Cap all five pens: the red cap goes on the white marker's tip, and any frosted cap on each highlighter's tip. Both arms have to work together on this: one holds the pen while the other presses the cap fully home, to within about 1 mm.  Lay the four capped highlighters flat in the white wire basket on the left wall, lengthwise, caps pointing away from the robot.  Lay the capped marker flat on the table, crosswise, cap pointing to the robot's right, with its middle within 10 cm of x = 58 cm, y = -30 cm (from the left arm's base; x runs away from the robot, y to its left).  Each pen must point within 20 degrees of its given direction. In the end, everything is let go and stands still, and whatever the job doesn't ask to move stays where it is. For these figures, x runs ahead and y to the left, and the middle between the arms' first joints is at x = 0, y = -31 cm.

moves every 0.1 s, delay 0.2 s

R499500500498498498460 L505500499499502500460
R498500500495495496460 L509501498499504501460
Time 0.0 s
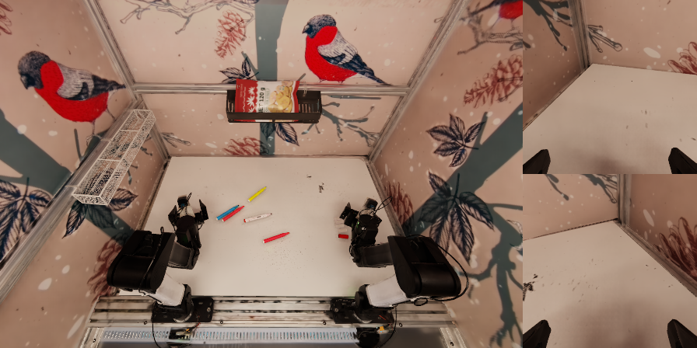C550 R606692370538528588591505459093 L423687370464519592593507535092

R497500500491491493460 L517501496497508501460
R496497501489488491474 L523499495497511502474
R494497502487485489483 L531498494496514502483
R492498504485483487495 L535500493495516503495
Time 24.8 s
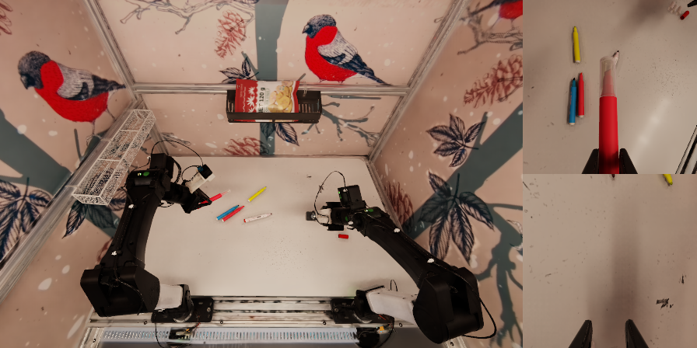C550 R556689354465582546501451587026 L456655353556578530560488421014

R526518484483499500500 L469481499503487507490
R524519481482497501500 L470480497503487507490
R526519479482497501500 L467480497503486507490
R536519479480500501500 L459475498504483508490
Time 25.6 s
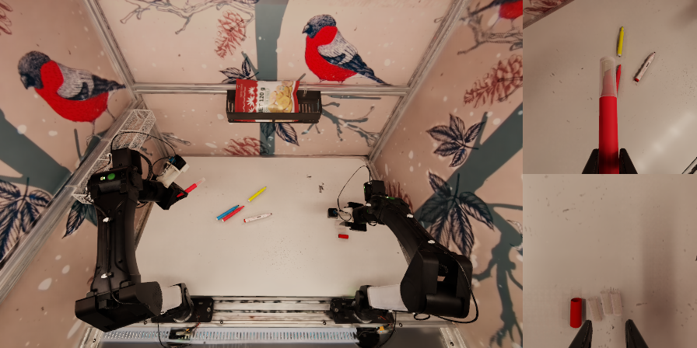C550 R578694351471591529507472596026 L438642352538579549578500438014

R524533479482500503500 L457472498505483509490
R511541479486498503500 L457473498504483509490
R503548480489496503500 L456476498503483508490
R500540481491497503500 L455477498503482507490
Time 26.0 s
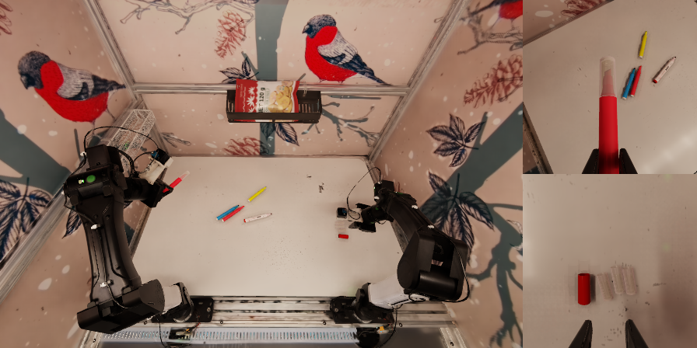C550 R588700350471594519511484598026 L427633351526577558586509450014

R499527484492498502500 L454478499502482507490
R498515486494498502500 L455478499502482507490
R497512485493499502500 L453478500503482507490
R496512482492499503500 L451480499503482507490
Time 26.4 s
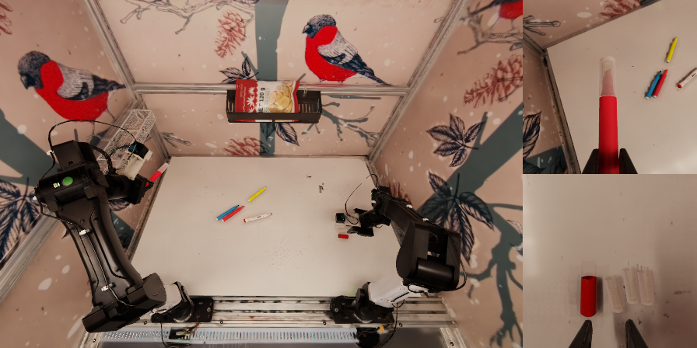C550 R589708349471594516509487599026 L416623350511574566592517465014

R496512481492499503500 L452482499502482507490
R496512482492499503500 L449489501499485508490
R497508487494499502500 L446496501497487509490
R497504492496499502500 L445501501495488509490
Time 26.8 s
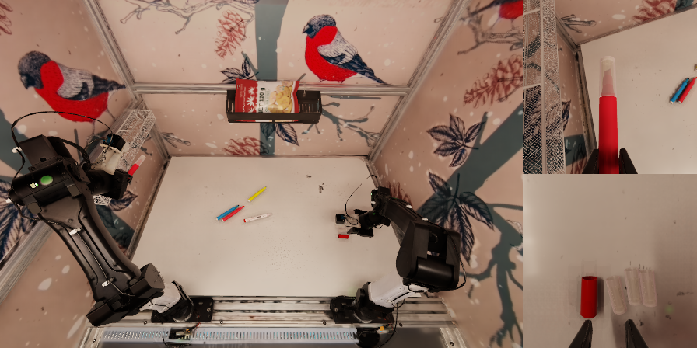C550 R589709348470594514509488599026 L404616349496571570595524481014

R498501495 L457503501495491508490
R498500497 L462502501496493508490
L465501500496494508490
L464500499496494508490
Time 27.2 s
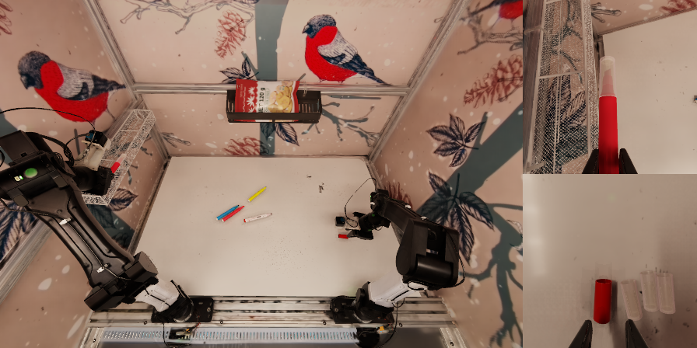C550 R589711346469595510508492599026 L392615349486572568595528489014

L467502500496494508490
L471504500497495507490
L474503500497495506490
L473502501498495506490
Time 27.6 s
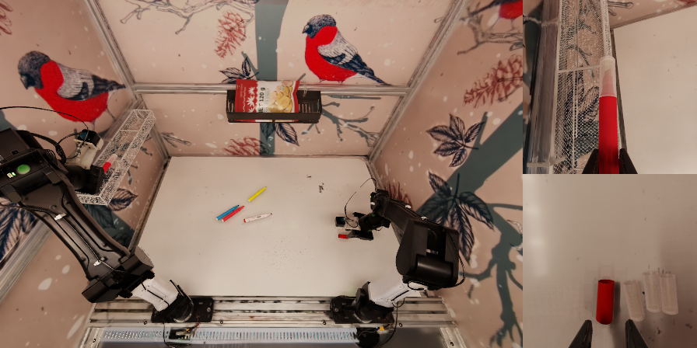C550 R589711345469595510508493599026 L385615349480573565594532492014

L473502502498495506490
L473501502498495506490
L473499502499496507490
L476498502499496506490
